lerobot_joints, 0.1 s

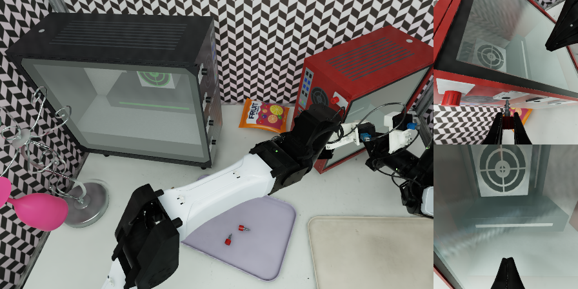R joints -17 112 49 55 -47 -5, 489 -322 152, 86 51 -11, 51 -86 -2, 0. L joints -53 134 121 -8 -22 54, 455 -194 235, 81 -47 -35, -50 -26 -83, 13. Camera 2 -2 725, 62 9 -78, 5 -100 -8
{"right_j1.pos": -17.4, "right_j2.pos": 111.9, "right_j3.pos": 49.0, "right_j4.pos": 54.9, "right_j5.pos": -47.3, "right_j6.pos": -4.9, "right_grip.pos": 0, "left_j1.pos": -52.7, "left_j2.pos": 134.1, "left_j3.pos": 121.1, "left_j4.pos": -7.9, "left_j5.pos": -22.4, "left_j6.pos": 53.9, "left_grip.pos": 14}

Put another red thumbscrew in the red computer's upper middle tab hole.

{"right_j1.pos": -17.4, "right_j2.pos": 111.9, "right_j3.pos": 49.0, "right_j4.pos": 54.9, "right_j5.pos": -47.3, "right_j6.pos": -4.9, "right_grip.pos": 0, "left_j1.pos": -52.8, "left_j2.pos": 133.9, "left_j3.pos": 121.1, "left_j4.pos": -7.4, "left_j5.pos": -22.4, "left_j6.pos": 53.9, "left_grip.pos": 7}
